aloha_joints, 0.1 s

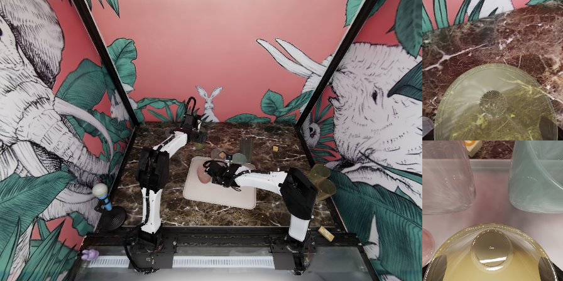R joints 56 108 74 -41 29 61, 290 -26 68, 52 -10 -85, -16 -99 2, 90. L joints -17 121 96 -24 0 0, 536 135 113, 62 -20 -76, -30 -95 1, 90. Camera -127 64 882, 63 -1 -77, 0 -100 1
[-0.304, 2.112, 1.683, -0.421, -0.008, -0.002, 0.99, 0.976, 1.884, 1.285, -0.713, 0.507, 1.059, 0.99]

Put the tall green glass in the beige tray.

[-0.304, 2.182, 1.743, -0.392, -0.009, -0.001, 0.99, 0.977, 1.898, 1.297, -0.710, 0.502, 1.060, 1.00]
